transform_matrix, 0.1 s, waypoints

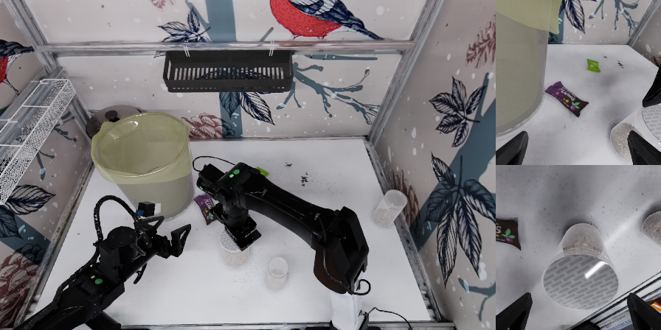R 241 -18 149, 4 6 -100, -78 -62 -7, 95. L 263 150 160, 81 -48 -34, -42 -88 23, 95. Camera -128 -56 873, 65 0 -76, -1 -100 -1
right matrix: 0.625 -0.780 0.035 0.241 -0.780 -0.623 0.062 -0.018 -0.026 -0.066 -0.997 0.149; gripper: 0.095
left matrix: 0.409 -0.418 0.811 0.263 0.047 -0.878 -0.476 0.150 0.911 0.233 -0.339 0.160; gripper: 0.095

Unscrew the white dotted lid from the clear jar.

right matrix: 0.626 -0.780 0.000 0.241 -0.780 -0.626 0.008 -0.018 -0.006 -0.005 -1.000 0.125
